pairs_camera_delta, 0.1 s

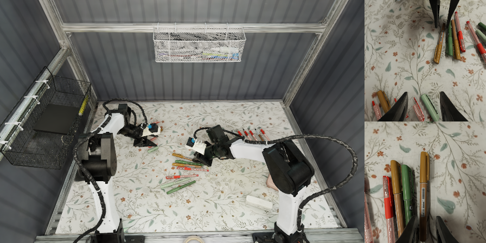R 63 171 966, -62 34 71, 29 -74 61, 28. L -129 88 950, 75 38 54, -7 86 -51, 46. Camera 877, -1 -64 -77

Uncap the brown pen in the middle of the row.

R: position x=+1 y=+4 z=+7 rotation rx=-0.4 ry=+0.8 rz=+0.0 grip=+1 | L: position x=+0 y=+0 z=+0 grip=+1
